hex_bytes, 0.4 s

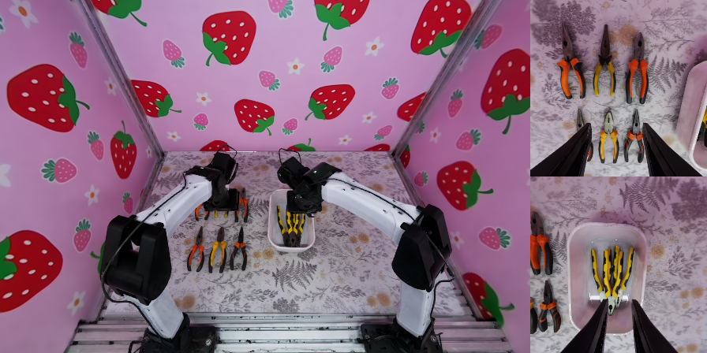R 116 659 408, 2 95 32, 100 -2 0, 34. L -144 677 424, 0 97 26, 100 0 0, 65. Camera 797, 0 77 64, 100 1 0

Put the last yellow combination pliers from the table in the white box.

7F6803807800800800A228008008008008008004B4
